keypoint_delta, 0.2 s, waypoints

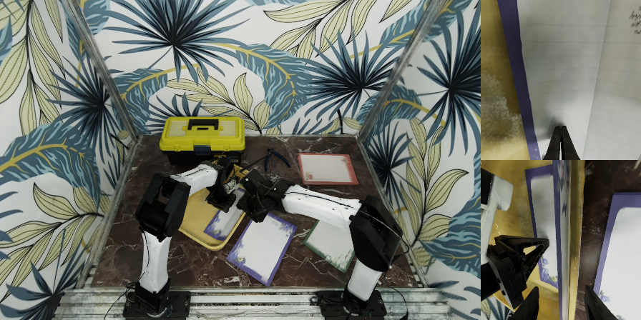R 21 783 391, -39 89 23, 76 45 -46, 46. L -48 865 435, 22 97 -10, 84 -24 -48, 0. Camera 883, 1 78 62, 100 -1 0

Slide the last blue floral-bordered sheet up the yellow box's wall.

R501500499498499500505502496 L505511493502497487502499487
